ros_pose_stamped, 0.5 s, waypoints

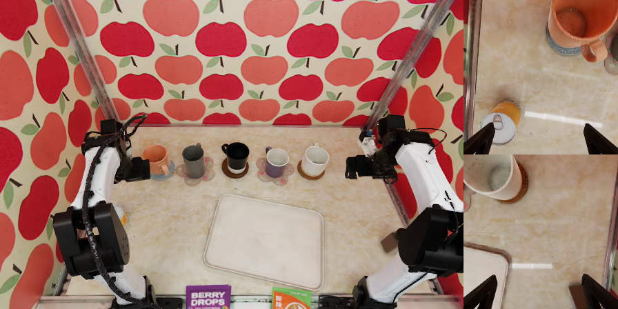R 354 -351 184, 27 0 -96, 2 -100 0, 92. L 352 384 157, 28 5 -96, 18 -98 0, 92. Camera -129 82 879, 63 -2 -78, -1 -100 2
right_pose: {position: {x: 0.3538, y: -0.3510, z: 0.1838}, orientation: {x: -0.991, y: -0.009, z: -0.135, w: 0.000}}
right_gripper: {position: 0.0916}
left_pose: {position: {x: 0.3524, y: 0.3840, z: 0.1575}, orientation: {x: -0.986, y: -0.091, z: -0.141, w: 0.012}}
left_gripper: {position: 0.0917}

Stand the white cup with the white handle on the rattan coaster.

right_pose: {position: {x: 0.3571, y: -0.3499, z: 0.1823}, orientation: {x: -0.990, y: -0.018, z: -0.138, w: 0.002}}
right_gripper: {position: 0.0922}
left_pose: {position: {x: 0.3523, y: 0.3838, z: 0.1577}, orientation: {x: -0.986, y: -0.091, z: -0.141, w: 0.012}}
left_gripper: {position: 0.0924}
